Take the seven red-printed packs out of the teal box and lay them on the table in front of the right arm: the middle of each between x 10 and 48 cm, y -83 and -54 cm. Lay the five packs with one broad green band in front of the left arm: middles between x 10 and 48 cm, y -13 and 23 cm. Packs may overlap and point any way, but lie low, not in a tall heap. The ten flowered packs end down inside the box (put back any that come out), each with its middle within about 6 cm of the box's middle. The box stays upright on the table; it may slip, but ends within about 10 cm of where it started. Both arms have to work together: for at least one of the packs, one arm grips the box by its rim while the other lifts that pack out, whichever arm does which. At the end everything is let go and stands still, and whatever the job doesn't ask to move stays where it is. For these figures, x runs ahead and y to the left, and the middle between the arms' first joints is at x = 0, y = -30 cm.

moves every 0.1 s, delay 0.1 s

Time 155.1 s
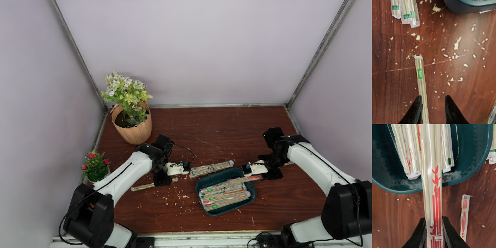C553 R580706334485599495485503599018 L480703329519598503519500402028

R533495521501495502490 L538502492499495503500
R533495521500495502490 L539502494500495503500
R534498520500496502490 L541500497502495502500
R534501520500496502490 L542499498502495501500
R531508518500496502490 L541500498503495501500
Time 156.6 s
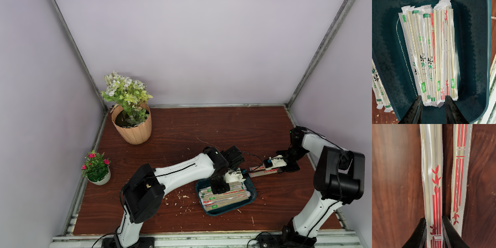C553 R608724350484598495481502598018 L535703321519598501517497402028

R501502500499500501514 L514515497501497503500
R500502499499500501510 L507522498502497504500
R500502499498500501508 L508525499502497503500
R500496499 L507527499503498502500
R500490499 L505523500503498501500
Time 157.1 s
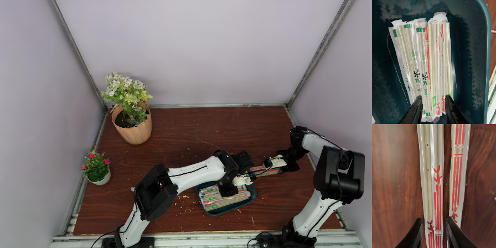C553 R608725351484598495481502598028 L541708320517598500518497402028

R500485500 L501521501503498501500
R500483502 L500520501503498502500
R500483501 L499520500502499502500
R500482501 L498519500502499502500
R500481501 L498519499502499502500
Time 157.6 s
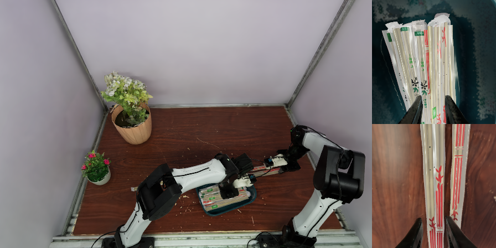C553 R608723350483598492481504598027 L543713321518598501519497402028

R500480502 L498519499502499502500
R500482502 L498516500502499502500
R500483503503500500500 L498513499502499503500
R500485503503500500500 L497511499502499503500
R500485504504500500500 L497510499502499503500
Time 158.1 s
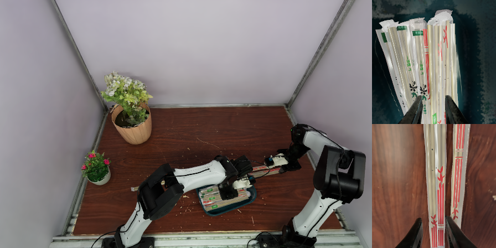C553 R608721350482598491481506598027 L543716321519598501519497402028

R501485504504500500500 L497509499502499502500
R501485504504500500500 L497509499502499502500
R500487504504500500500 L497508499
R499492503 L498505499
R498498500 L500502500
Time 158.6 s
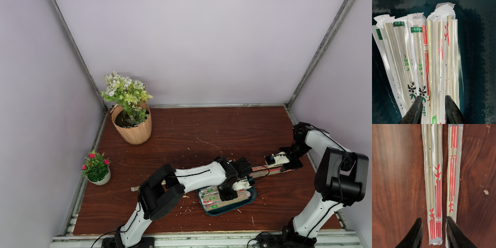C553 R609718351483598494481502598027 L542718320517599502519499402028

hold
hold
hold
hold
L499503500500500500490
L499505500500500500490
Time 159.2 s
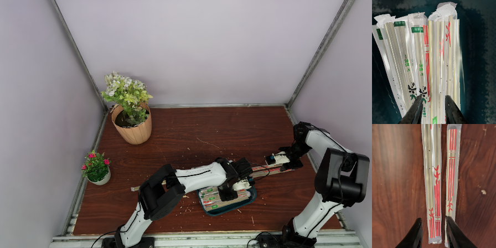C553 R609717351482598495481502598027 L542718320517599503520499402026

L500506500500500500494
L501506500
L501506501
L501506500
L501504500
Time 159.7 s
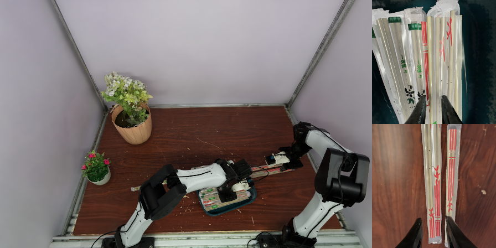C553 R609717351482598495481502598027 L542721320516599503520499402018

L501502501
hold
hold
hold
L500500500500500500482
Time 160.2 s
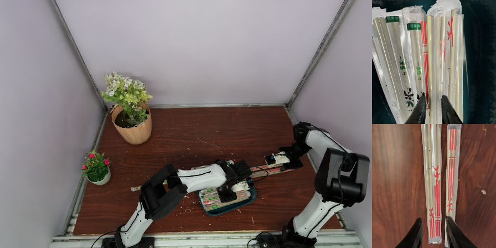C553 R609717351482598495481502598027 L542721320517599503520499402018

L500500500500500500482
hold
hold
hold
hold
